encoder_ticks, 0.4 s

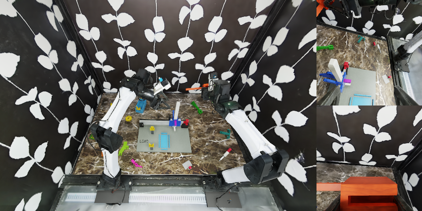R joints 15 83 81 -21 17 -3, 449 -246 351, 92 -8 -38, -2 -99 16, 60. L joints -24 111 127 -78 57 37, 319 12 362, -9 -88 -47, -96 -5 29, 73. Camera -124 59 883, 63 0 -77, 1 -100 1
2219,2996,2970,1806,2245,2009,60,1779,3309,3497,1164,2698,2473,73

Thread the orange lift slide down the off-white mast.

2301,2881,2925,1910,2219,1801,19,1779,3309,3497,1164,2698,2473,74
